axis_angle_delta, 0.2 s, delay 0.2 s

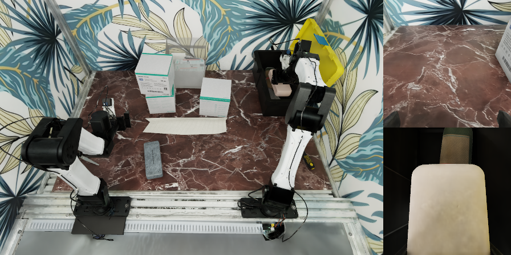R 543 -428 125, 50 1 -87, 1 -100 -1, 67. L 381 312 84, 93 5 -35, 5 -100 -2, 95. Camera -200 -34 832, 56 2 -83, 1 -100 -1

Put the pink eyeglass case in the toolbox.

right position: 2.1 -0.3 -4.8; rotation: -0.12 -0.98 0.13 3.9; gripper: 6.1
left position: 0.0 0.0 0.0
